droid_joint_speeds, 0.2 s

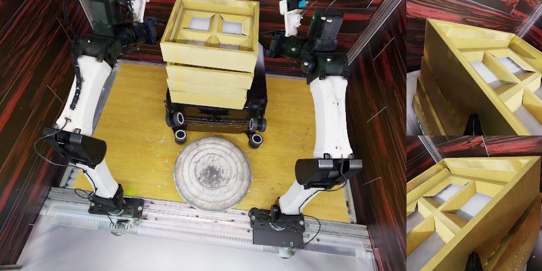R joints 4 101 121 -43 -42 10, 446 -153 458, 63 72 -27, 61 -68 -41, 0. L joints -9 103 122 -36 38 -16, 469 128 458, 66 -71 -24, -59 -69 43, 0. Camera -132 -25 914, 46 3 -89, 8 -100 1

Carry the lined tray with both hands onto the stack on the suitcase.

[0.02, -0.09, -0.29, 0.21, -0.01, 0.03, 1.00, -0.01, -0.05, -0.24, 0.15, 0.01, 0.01, 1.00]
